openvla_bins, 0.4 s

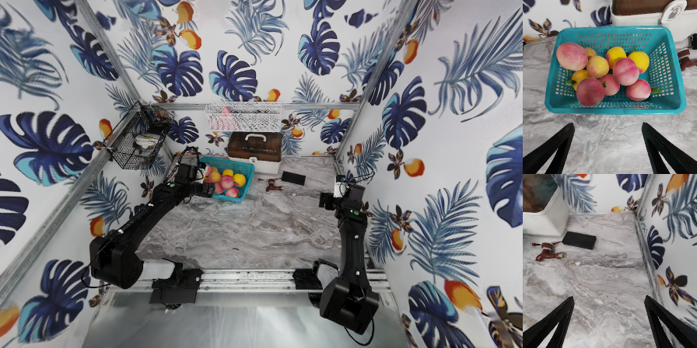R 320 104 801, 6 -17 98, 100 6 -5, 93. L -273 62 850, 12 1 99, 98 19 -12, 91. Camera 895, 0 -63 -78

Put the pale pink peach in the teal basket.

128 128 128 128 128 128 255 129 128 128 128 129 128 250
